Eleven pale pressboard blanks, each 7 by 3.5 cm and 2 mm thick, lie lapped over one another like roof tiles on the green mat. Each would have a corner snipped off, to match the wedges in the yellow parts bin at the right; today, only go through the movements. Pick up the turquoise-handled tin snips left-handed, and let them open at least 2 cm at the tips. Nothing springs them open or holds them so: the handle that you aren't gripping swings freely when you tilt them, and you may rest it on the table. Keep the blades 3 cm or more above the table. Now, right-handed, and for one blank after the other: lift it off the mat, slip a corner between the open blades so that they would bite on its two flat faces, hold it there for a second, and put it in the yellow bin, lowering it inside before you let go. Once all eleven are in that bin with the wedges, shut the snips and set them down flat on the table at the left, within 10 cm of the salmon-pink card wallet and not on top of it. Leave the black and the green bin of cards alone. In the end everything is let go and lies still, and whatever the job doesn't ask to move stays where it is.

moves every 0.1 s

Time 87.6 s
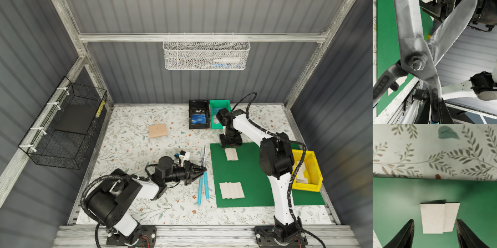C552 R552718378512599498599488508053 L516696334597516520513403518013

hold
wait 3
R499504500
R499508501
R500511501501499501500
R500514501
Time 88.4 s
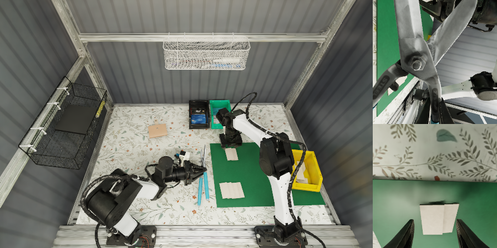C552 R552718379512599499599488507053 L516696334597516520513403518013

R500516499
R500515500501500501500
R500515501
R500512501
R500509501
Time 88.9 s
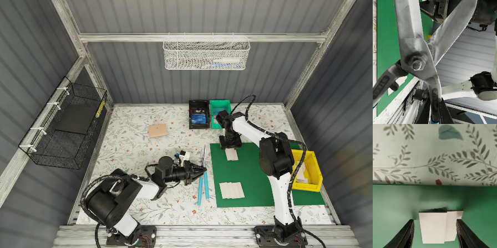C552 R552722379512599500599488507053 L516696334597516520513403518013

R500507500
R501507499
R501507498
R501507498
R501506498
